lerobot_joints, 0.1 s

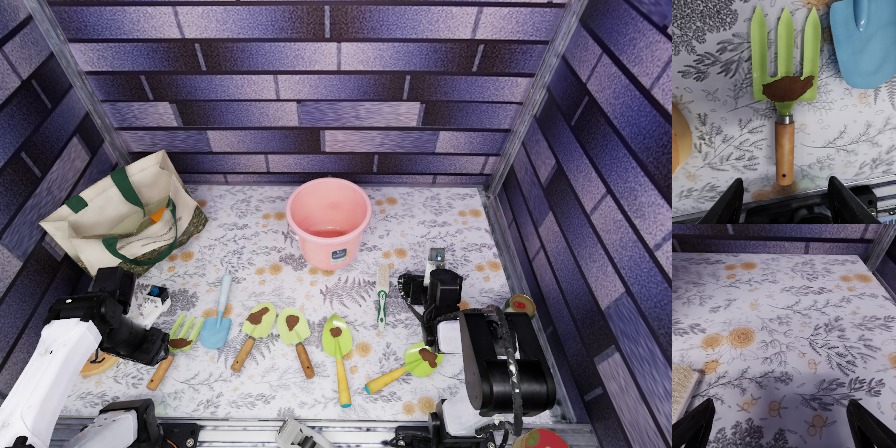R joints 1 87 20 39 4 1, 368 -314 60, 88 -8 -47, -7 -100 3, 94. L joints 6 56 43 -71 3 20, 152 314 95, 12 -3 -99, -23 -97 0, 60. Camera -142 -85 881, 64 1 -77, 1 -100 0
{"right_j1.pos": 1.1, "right_j2.pos": 87.2, "right_j3.pos": 19.6, "right_j4.pos": 39.2, "right_j5.pos": 4.3, "right_j6.pos": 1.0, "right_grip.pos": 100, "left_j1.pos": 6.0, "left_j2.pos": 56.1, "left_j3.pos": 42.9, "left_j4.pos": -70.8, "left_j5.pos": 3.0, "left_j6.pos": 19.8, "left_grip.pos": 64}

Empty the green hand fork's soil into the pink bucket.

{"right_j1.pos": 1.1, "right_j2.pos": 87.2, "right_j3.pos": 19.6, "right_j4.pos": 39.2, "right_j5.pos": 4.3, "right_j6.pos": 1.0, "right_grip.pos": 100, "left_j1.pos": 7.2, "left_j2.pos": 53.7, "left_j3.pos": 40.2, "left_j4.pos": -67.8, "left_j5.pos": 4.3, "left_j6.pos": 21.7, "left_grip.pos": 64}
